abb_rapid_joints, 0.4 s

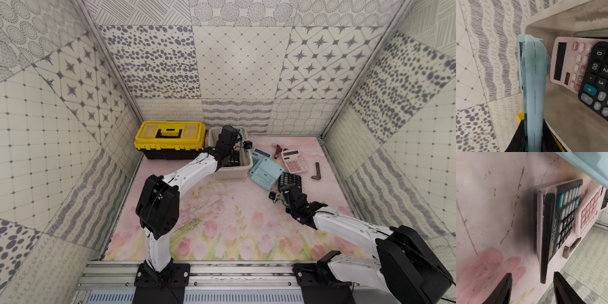R joints 28 77 30 -14 35 -52, 287 -261 50, 62 -32 -72, 69 -23 69, 46. L joints -33 113 93 -12 -28 75, 515 64 214, 88 -3 -47, -47 2 -88, 15. Camera -44 60 799, 63 0 -77, 0 -100 0
T_ROB_R: MoveAbsJ [27.9,76.6,30.2,-13.7,34.8,-51.5], vmax, fine, tool0;
T_ROB_R: g_MoveTo 46.0;
T_ROB_L: MoveAbsJ [-33.3,112.6,93.1,-11.9,-28.1,75.3], vmax, fine, tool0;
T_ROB_L: g_MoveTo 14.6;

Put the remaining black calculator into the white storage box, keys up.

T_ROB_R: MoveAbsJ [27.7,75.7,31.3,-11.8,34.0,-54.8], vmax, fine, tool0;
T_ROB_R: g_MoveTo 46.3;
T_ROB_L: MoveAbsJ [-33.0,114.4,91.8,-8.2,-31.0,74.9], vmax, fine, tool0;
T_ROB_L: g_MoveTo 0.0;
